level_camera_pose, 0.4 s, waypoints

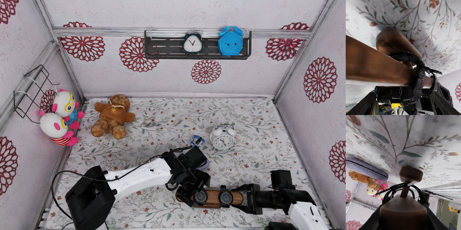R 249 805 262, -75 62 23, -5 31 -95, 51. L 116 777 267, 52 84 -15, 59 -23 78, 75. Camera 882, 1 76 64, 100 -1 0
R562701315425562523495531405051 L529694317552584485559477578075

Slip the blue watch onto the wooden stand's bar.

R562701315425561524495531405046 L528694316552584484559478578076
